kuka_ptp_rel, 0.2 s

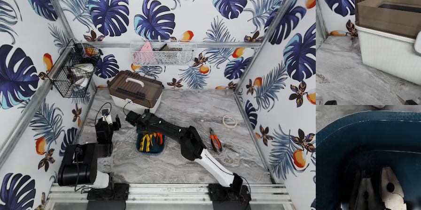R joints 59 151 141 -69 22 61, 342 127 43, 41 -4 -91, -8 -100 1, 40. L joints 6 83 18 53 0 0, 379 338 133, 97 9 -23, 10 -100 0, 63. Camera -134 61 882, 63 0 -78, 0 -100 1

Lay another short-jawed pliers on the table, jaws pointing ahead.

R: PTP_REL {A1 0.03, A2 -0.03, A3 0.09, A4 -0.09, A5 0.00, A6 0.02}
R: GRIP(40.1)
L: GRIP(64.2)
